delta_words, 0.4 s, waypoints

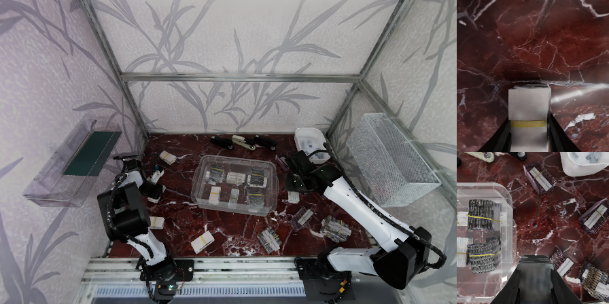R 273 696 400, 6 88 47, 99 0 -13, 32. L -342 855 437, 9 96 25, 96 -2 -28, 45. Camera 883, 1 77 63, 100 -1 0

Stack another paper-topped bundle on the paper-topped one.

R right 0 tipaway 0 close 9 L left 2 up 25 away 3 tipaway 1 tipleft 1 close 45
